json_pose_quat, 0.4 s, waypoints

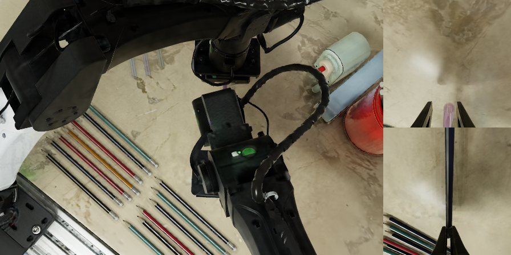R 250 25 49, 6 7 -100, 56 -83 -2, 6. L 388 125 39, -8 -5 -100, 58 -81 -1, 29. Camera 150 14 756, 19 14 -97, 61 -79 0
{"right": {"position": [0.250, 0.025, 0.049], "rotation": [0.024, -0.955, -0.295, -0.037], "gripper": 0.006}, "left": {"position": [0.388, 0.125, 0.039], "rotation": [0.010, 0.951, 0.305, -0.048], "gripper": 0.029}}

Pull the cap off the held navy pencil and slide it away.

{"right": {"position": [0.250, 0.027, 0.049], "rotation": [0.029, -0.952, -0.303, -0.040], "gripper": 0.000}, "left": {"rotation": [0.008, 0.952, 0.303, -0.048], "gripper": 0.030}}
